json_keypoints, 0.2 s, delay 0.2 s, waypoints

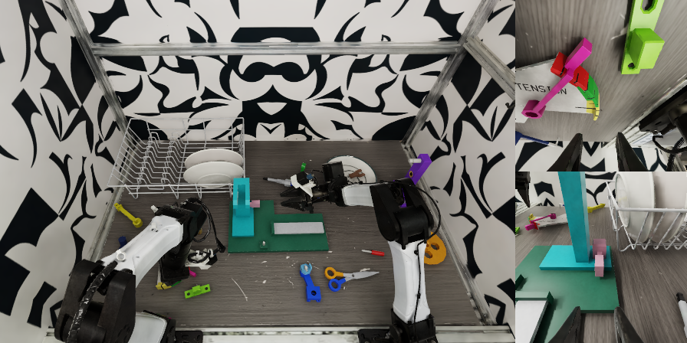R 418 -32 65, -1 97 -26, 100 1 0, 31. L 158 303 74, -17 32 -93, -95 -31 7, 30. Camera -125 73 887, 63 -2 -78, -1 -100 1
{"right": {"points": [419.5, -148.0, 96.2, 392.6, -32.5, 64.8, 443.7, -31.9, 64.9]}, "left": {"points": [178.7, 265.2, 186.0, 134.5, 295.7, 75.9, 181.9, 311.1, 72.4]}}

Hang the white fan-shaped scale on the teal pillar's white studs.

{"right": {"points": [419.0, -147.9, 92.8, 393.1, -32.1, 61.4, 444.8, -32.0, 61.6]}, "left": {"points": [178.3, 265.5, 185.4, 134.8, 298.4, 75.5, 183.4, 313.1, 72.5]}}
